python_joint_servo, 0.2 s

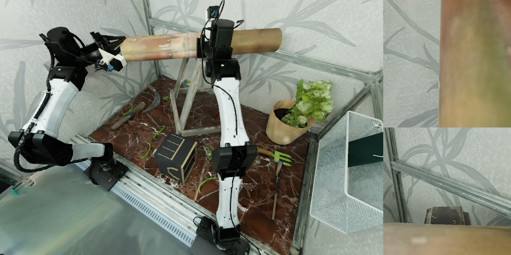R joints 36 121 147 -30 -4 -1, 472 47 501, 76 64 -6, 64 -77 0, 20. L joints 26 56 70 -3 46 92, 306 311 496, 92 -38 11, 18 14 -97, 12. Camera -117 -236 782, 54 32 -78, 51 -86 0
right.servo_j([0.630, 2.111, 2.572, -0.522, -0.069, -0.021])
right.gripper.move(0.020)
left.servo_j([0.462, 0.971, 1.215, -0.050, 0.797, 1.612])
left.gripper.move(0.012)

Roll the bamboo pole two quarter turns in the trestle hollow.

right.servo_j([0.621, 2.118, 2.611, -0.644, -0.084, -0.033])
left.servo_j([0.461, 0.900, 1.077, 0.236, 0.810, 1.738])
left.gripper.move(0.000)
